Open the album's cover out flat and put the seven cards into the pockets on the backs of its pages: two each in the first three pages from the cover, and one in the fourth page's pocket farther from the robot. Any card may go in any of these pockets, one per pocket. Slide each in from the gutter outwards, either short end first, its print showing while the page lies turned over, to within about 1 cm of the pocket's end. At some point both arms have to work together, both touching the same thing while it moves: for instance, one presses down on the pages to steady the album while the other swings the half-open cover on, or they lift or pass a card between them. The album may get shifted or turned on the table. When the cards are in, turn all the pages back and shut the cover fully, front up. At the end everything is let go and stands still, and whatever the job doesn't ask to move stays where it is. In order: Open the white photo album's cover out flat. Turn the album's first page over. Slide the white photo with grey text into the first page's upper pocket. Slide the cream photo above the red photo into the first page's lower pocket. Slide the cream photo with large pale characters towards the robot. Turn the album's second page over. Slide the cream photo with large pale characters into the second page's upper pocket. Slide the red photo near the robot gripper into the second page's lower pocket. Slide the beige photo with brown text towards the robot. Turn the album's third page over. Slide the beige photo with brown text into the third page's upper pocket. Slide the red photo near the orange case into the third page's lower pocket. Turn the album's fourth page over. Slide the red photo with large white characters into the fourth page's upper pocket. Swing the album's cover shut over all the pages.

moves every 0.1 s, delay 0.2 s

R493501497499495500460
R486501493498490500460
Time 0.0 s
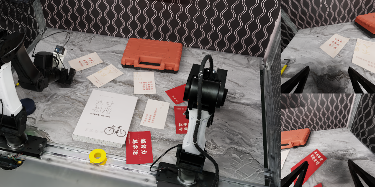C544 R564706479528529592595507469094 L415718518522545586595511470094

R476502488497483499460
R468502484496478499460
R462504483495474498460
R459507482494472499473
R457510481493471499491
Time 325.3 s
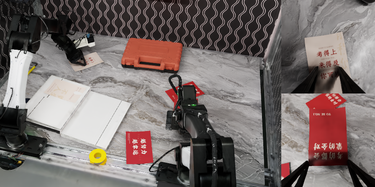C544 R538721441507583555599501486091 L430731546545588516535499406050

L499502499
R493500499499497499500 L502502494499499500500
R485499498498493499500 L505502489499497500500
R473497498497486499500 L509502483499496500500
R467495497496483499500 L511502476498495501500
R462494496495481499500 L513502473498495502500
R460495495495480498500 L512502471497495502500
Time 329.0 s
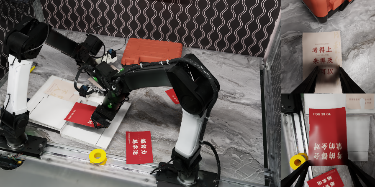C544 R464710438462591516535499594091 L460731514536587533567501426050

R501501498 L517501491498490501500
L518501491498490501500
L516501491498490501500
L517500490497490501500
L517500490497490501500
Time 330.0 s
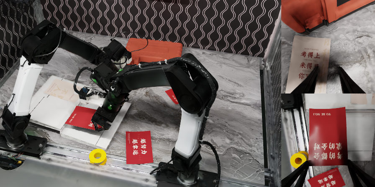C544 R464711437464592513534500594091 L478731511527587542581503442050

L518500488496491500500
L518501489496491500500
L518501489497490500500
L518500490497490500500
L516500491498490501500
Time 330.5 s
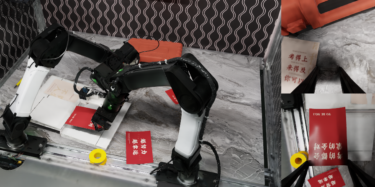C544 R464711437464592513534500594091 L488731508524587543587500450050

L515499491498490501500
L510499493498492501500
L506499494498494501500
L500498497498496501500
L497497498498497501500
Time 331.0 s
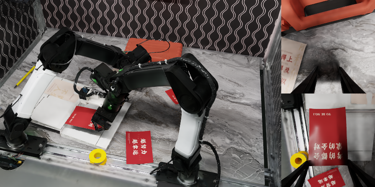C544 R464711437464592513534500594091 L495731506520587545591501459050

L496495499
L495494500
L495492500
L494490501
L494486501
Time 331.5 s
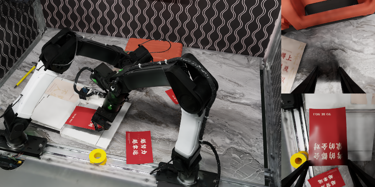C544 R464711437464592513534500594091 L495731506518588545592501461050

L495483501
L495480501
L496477501
L497475502
L498472502
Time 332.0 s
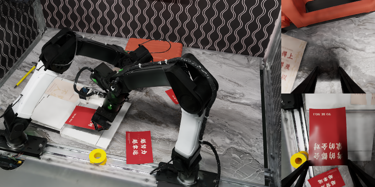C544 R464711437464592513534500594091 L494731505516589543592502461050

L499471503
L500471504502500497500
L500471505502500497500
L501471505502500496500
L501471505502500496500
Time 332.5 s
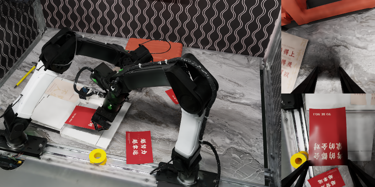C544 R464711437464592513534500594091 L493731505515590542592503461050

L502471505503500496500
L502471505503500496500
L504472505503501496500
L505474506503501495500
L506482506503500496500
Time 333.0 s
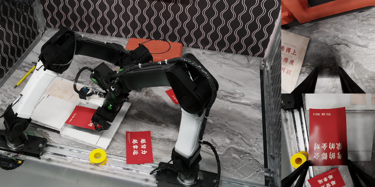C544 R464711437464592513534500594091 L492729504514590541592503461050

L503492504
L501501503
L499504502
L499504502
L499504502
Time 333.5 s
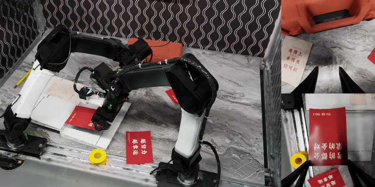C544 R464711437464592513534500594091 L494723505518588543592500461050

L499504502
L499504501
L500504501
L500504501
L500504500
L500504500
L499504500
L499504500
L499504499
L499504499
L499504499
L499503499
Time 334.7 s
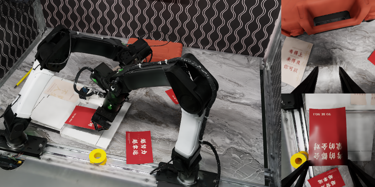C544 R464711437464592513534500594091 L494723506518588544592501461050

hold
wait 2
L493501502500503500500
L487501505500505500500
L475500511500509500500
L470492516500512498500
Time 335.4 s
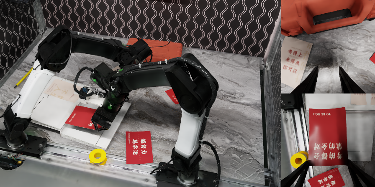C544 R464711437464592513534500594091 L492726506517589543592503460050

L469482520501515495500
L472475522502518493500
L486477514502515493500
L489481511502516494500
L491484508502515494500
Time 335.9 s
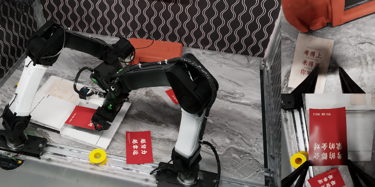C544 R464711437464592513534500594091 L475729514518590539587504450050

L490485506501514494500
L489486507502511494500
L493486507502508494500
L496488503502507494500
L500487502502506494500
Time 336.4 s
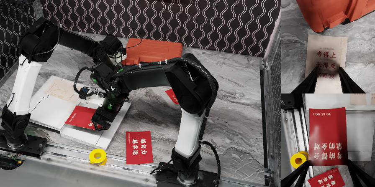C544 R464711437464592513534500594091 L467731517523590536581503441050

L499489501502504495500
L498490501501503496500
L496492500501502496500
L494494500501502497500
L493496500501502497500
